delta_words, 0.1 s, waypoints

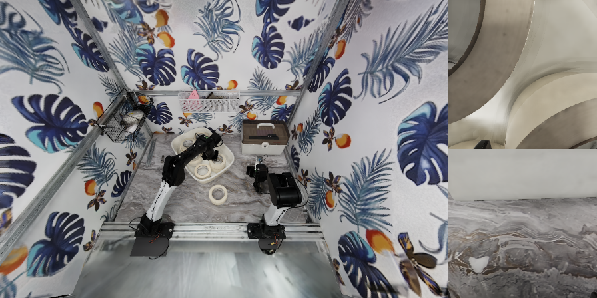R 220 847 541, 7 47 88, 100 0 -8, 93. L -92 831 592, 2 98 19, 99 0 -14, 43. Camera 891, 0 77 64, 100 0 0

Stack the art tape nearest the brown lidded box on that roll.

R right 0 L right 0 tipaway 0 close 43
